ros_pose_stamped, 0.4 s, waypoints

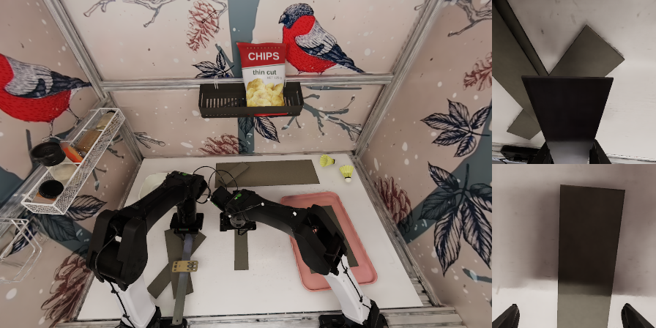R 328 48 34, 24 5 -97, 4 -100 -4, 79. L 261 218 86, -26 9 -96, 1 -100 -10, 27. Camera -62 18 811, 68 -1 -73, -2 -100 -1
right_pose: {position: {x: 0.3275, y: 0.0476, z: 0.0344}, orientation: {x: -0.992, y: -0.020, z: -0.120, w: 0.021}}
right_gripper: {position: 0.0795}
left_pose: {position: {x: 0.2607, y: 0.2177, z: 0.0862}, orientation: {x: -0.990, y: -0.012, z: 0.132, w: 0.047}}
left_gripper: {position: 0.0271}

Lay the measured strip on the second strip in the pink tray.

right_pose: {position: {x: 0.3316, y: 0.0363, z: 0.0121}, orientation: {x: -0.993, y: -0.008, z: -0.118, w: -0.008}}
right_gripper: {position: 0.0803}
left_pose: {position: {x: 0.2607, y: 0.2177, z: 0.0862}, orientation: {x: -0.990, y: -0.008, z: 0.131, w: 0.048}}
left_gripper: {position: 0.0128}
